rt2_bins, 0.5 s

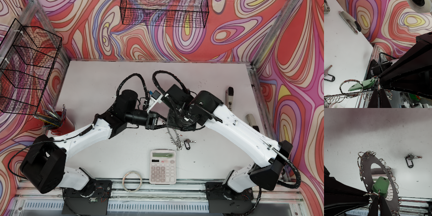R 208 -64 239, 25 18 -95, -11 -97 -22, 2. L 213 -34 229, -10 -97 -21, -55 -12 83, 1. Camera -123 -5 932, 50 0 -87, 1 -100 1

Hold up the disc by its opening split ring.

0 128 125 126 130 127 129 255 130 135 127 128 128 128 255
